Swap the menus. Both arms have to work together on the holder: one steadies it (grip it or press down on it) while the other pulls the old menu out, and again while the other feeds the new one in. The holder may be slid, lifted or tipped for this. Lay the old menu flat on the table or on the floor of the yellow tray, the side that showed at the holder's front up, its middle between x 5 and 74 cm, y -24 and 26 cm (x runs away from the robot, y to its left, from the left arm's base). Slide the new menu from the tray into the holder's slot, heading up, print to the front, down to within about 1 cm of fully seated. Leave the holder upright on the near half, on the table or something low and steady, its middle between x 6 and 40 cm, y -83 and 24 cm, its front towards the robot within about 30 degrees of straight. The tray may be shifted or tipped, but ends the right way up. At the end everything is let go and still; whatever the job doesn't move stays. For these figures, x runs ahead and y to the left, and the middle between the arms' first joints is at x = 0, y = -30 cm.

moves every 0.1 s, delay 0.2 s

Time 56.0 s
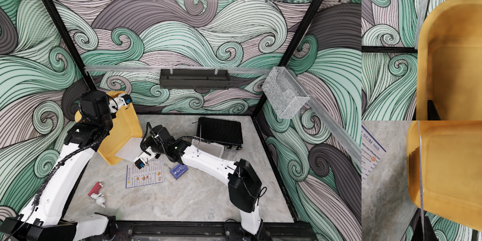C548 R457656353426554540453416526000 L418603375457521588519597486006

R545486467493502498500 L490501505498500496495
R541500466486505497500 L480502511496500493495
R539510465480508496500 L483508510493500488495
R538513463477509496500 L493519508489502484495
R538512461476510497500 L505530504486504482495
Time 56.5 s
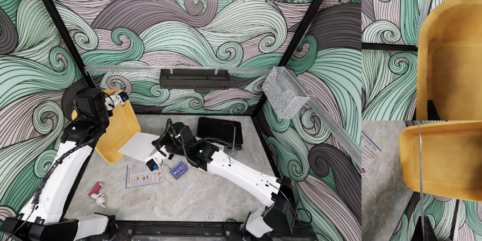C548 R473636342422546543462411526000 L413601376455522587523597488006

R539510461476511497500 L508534501484504480495
R539512462476511497500 L505538499484503480495
R540515466476512497500 L502540497484500480495
R542521471475512496500 L502544497484498479495
R542524475475512496500 L503546498484496478495
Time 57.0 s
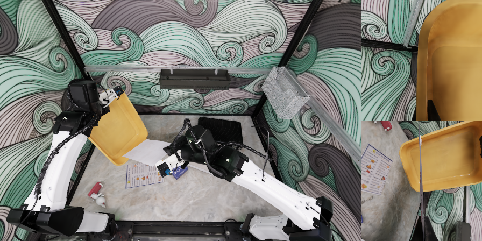C548 R488626328423548541472416547000 L412604378462538584540589479006

R543527480475512496500 L504549499485493478495
R544529483475511496500 L504551498486490477495
R545531487475511497500 L505553499487487477495
R544532489475510498500 L505554500487485476495
R544535491474509498500 L506556503489483476495
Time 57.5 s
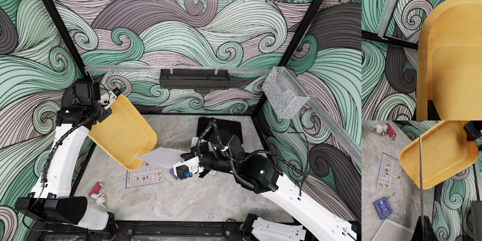C548 R505622320425552541486426566000 L411617379465556575561574472006

R544536493474507499500 L507557504490482476495
R543538494473506499500 L509560506491481475495
R542538493473505500500 L511565507491480475495
R540536491473504501500 L514571509491480474495
R539535489474502502500 L515574511491481474495
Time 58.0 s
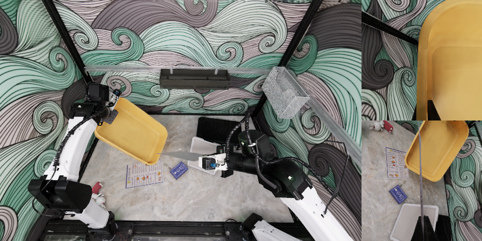C548 R526625321429555543503441581000 L412632383467569564582555483006

R523531486478498501500 L517573514494481474495
R507526484483494501500 L519570516496482474495
R494521484487492501500 L520569517498484474495
R494518488489494500500 L522569518499485474495
R496518492490496499500 L522576517499488473495
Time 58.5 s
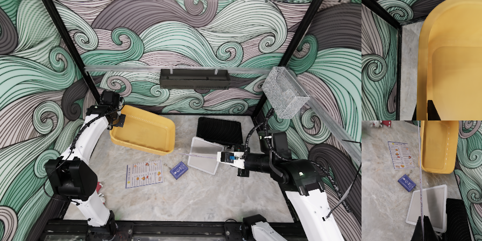C548 R539629321430559540513455588000 L415655389472580553595532502006

R497519494490497499500 L521582517500490473495
R497516494492497499500 L520588514500493473495
R498512497494498499500 L519589512501496473495
R498506499496499499500 L515574510502497477495
R499502499 L514559509502499480495
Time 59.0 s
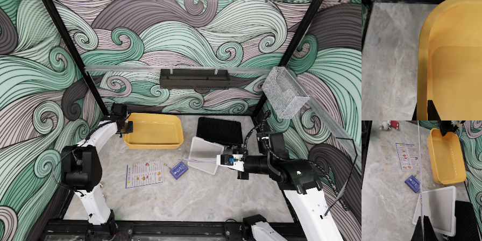C548 R538632319429562534510461591000 L421683396486585551599508515006

L513537507503500485495
L511527502501501490495
L509521496498501492495
L508519492496501493495
L507520490495501493495
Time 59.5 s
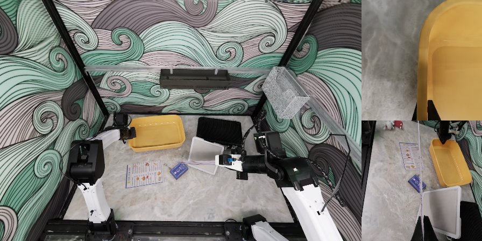C548 R538634318429563531508463593000 L422698400497583555598493517006

L507520488494501493495
L507521487493501493495
L508521487493501494495
L507519488493501495495
L506514490495500496495
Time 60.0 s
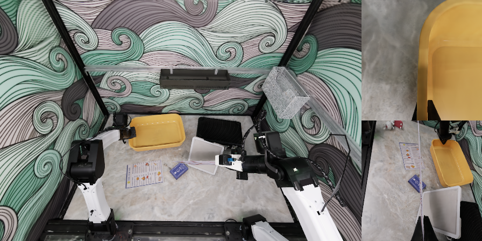C548 R538634318429563531508463593000 L423698401498582557598491517006

L504507493496500498495
L502504494
L501504495
L500503496
L500502497
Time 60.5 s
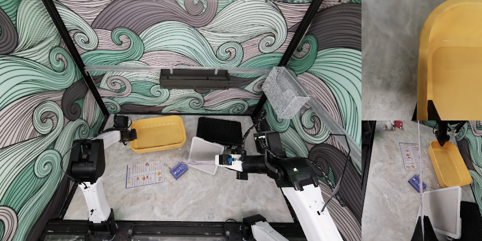C548 R538634318429563531509463593000 L424702399502584554598487517006

L500502498
L500502498
L499502498
L499502498
L499502498
L499501498
L499502498
L499502498
hold
L499501499
L500501499499500500518
L500500499499500500518
L499498498500500501532
L498493500502500501519
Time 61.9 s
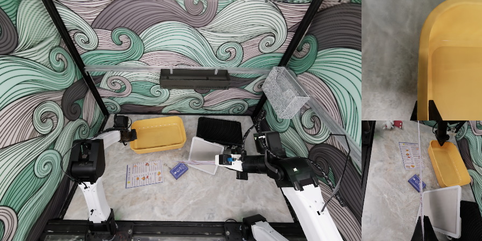C548 R538634318429563532509464593000 L424703398502585552598487517015

L498470494505504498510
L498447486508509496500
L506434481512513493500
L513427481516516492500
L528445483517521490505
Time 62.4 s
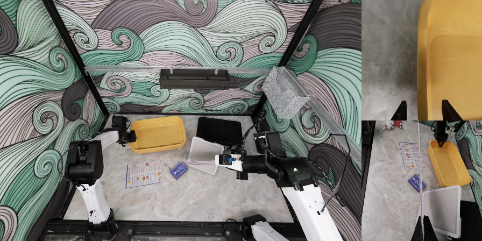C548 R538634318429563532509464593000 L425699393508586550598483514040

L538466483516524488505
L546481484516527487506
L551481487519527486500
L553474492523527485505
L557467494527528485500
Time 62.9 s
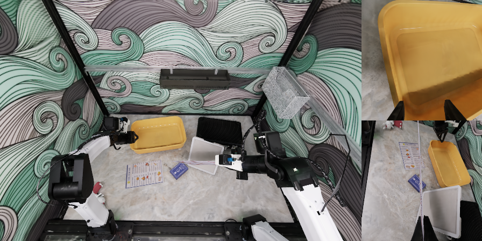C548 R538634318429563532509463593000 L434687383533577554594466490047

L559464495529528484505
L559464494529528484500
L558464493528528484505
L557463491529527484500
L556466490528527483505
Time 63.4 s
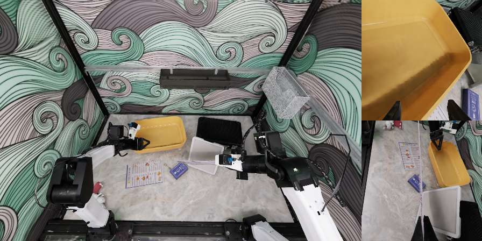C548 R538634318429563532509463593000 L454685377564558550577452458054

L556471487527527483500
L555474486525527482505
L555476484524527482500
L554474483525526482505
L553473481525526481500
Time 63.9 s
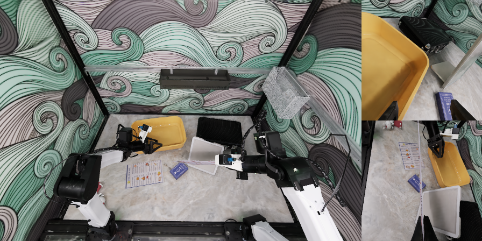C548 R538634318429563532509463593000 L475680371587533536548450428061

L547473481524524482505
L541474482522521484500
L530473487521516486500
L523471492520513488500
L514473496517508491500
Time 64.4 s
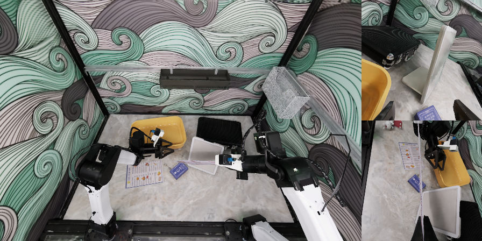C548 R538634318429563532509463593000 L493680364599511512516455412068

L508477497514504494500
L504481498511502496500
L504485498509501497500
L503486499509501497500
L503487499509501497500
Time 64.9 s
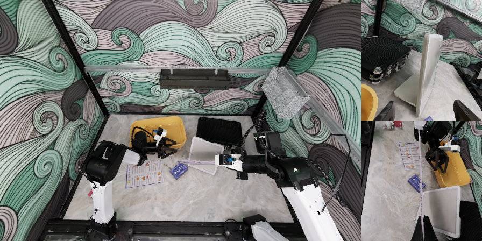C548 R538634318429563532509463593000 L497676363600503505506462408068

L503488499508501498500
L502491500506501498500
L501493500504500499500
L500495501
L500498501
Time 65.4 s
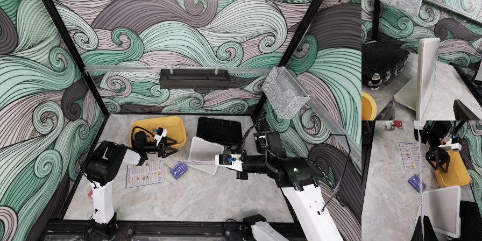C548 R538634318429563532509463593000 L498673363600501504504468405068

hold
hold
L512499504500508500500
L525500507500516500500
L535505507499522501500
L536517502494525503500
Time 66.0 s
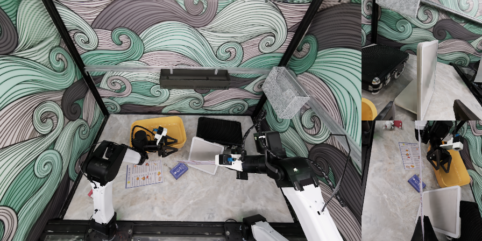C548 R538634318429563532509463593000 L500670364600499500500472404068

L533523495491520504496
L527521492491514504500
L520519491492508504500
L516516494493505503495
L514515497494503503495
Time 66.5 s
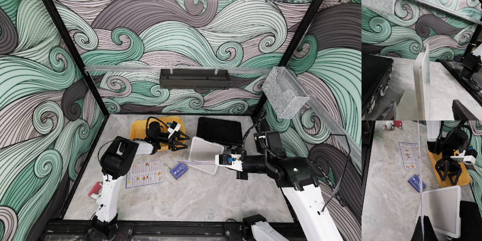C548 R538634318429563532509463593000 L514670365597499476476475406065

L512516499494502503500
L511516499493502503500
L510516499494501503500
L509516500494501503500
L507516501494500503500
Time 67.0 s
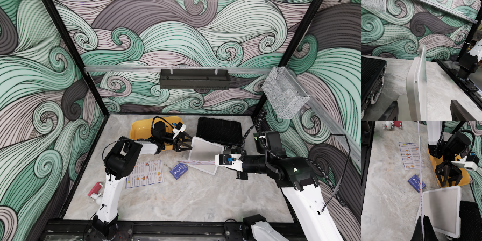C548 R538634318429563532509463593000 L520670363596499471471475408060

L507515502494500503490
L507516501494499503490
L505516501494499503495
L503516502494499503500
L502516503494499503500
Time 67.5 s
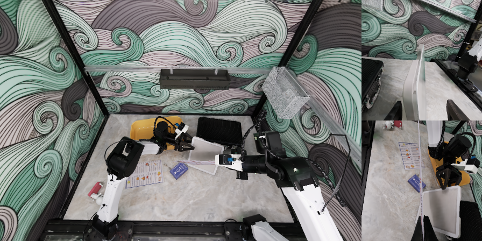C548 R538634318429563532509463593000 L522670362595499469470474408051

L501516504494498503500
L501516504494498503500
L501515504494498503500
L501514503494499503500
L500509502496499502500
L500503501
